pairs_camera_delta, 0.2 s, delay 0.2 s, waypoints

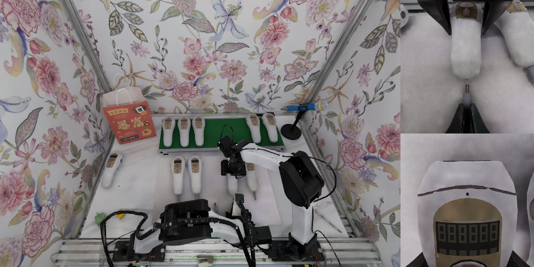R 153 195 942, 1 53 85, 100 2 -2, 66. L 152 317 851, 2 -34 94, 100 1 -1, 9. Camera 875, -1 -64 -76

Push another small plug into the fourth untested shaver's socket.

R: position x=-1 y=+0 z=+0 rotation rx=+0.1 ry=-0.2 rz=+0.0 grip=-32 | L: position x=+0 y=-3 z=+0 rotation rx=+0.3 ry=+0.0 rz=-0.1 grip=-9
